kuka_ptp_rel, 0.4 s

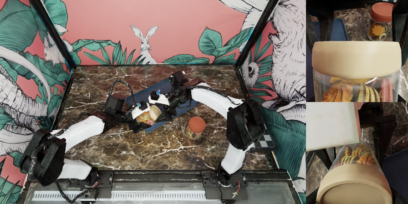R joints 31 102 79 -47 -49 -56, 267 1 161, -21 75 -62, 98 15 -14, 84. L joints -28 78 38 -3 36 29, 255 51 131, 22 -81 -54, -96 -27 1, 82. Camera -139 8 871, 55 1 -83, 0 -100 -2

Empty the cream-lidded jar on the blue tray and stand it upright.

R: PTP_REL {A1 -1.52, A2 -0.32, A3 1.75, A4 -3.98, A5 -0.60, A6 -2.35}
R: GRIP(43.4)
L: GRIP(41.5)
